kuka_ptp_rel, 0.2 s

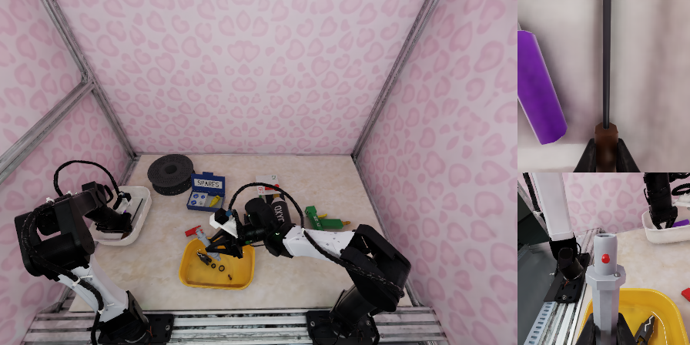R joints 48 92 47 21 -50 -2, 179 89 179, -18 95 -27, 96 10 -28, 17. L joints 28 107 66 -44 9 31, 318 446 21, 15 -9 -98, -6 -100 8, 18. Camera -105 -28 828, 66 -4 -75, -2 -100 3

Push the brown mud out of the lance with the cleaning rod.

R: GRIP(0.0)
L: PTP_REL {A1 0.08, A2 0.16, A3 0.45, A4 -1.11, A5 0.91, A6 -0.03}
L: GRIP(0.0)
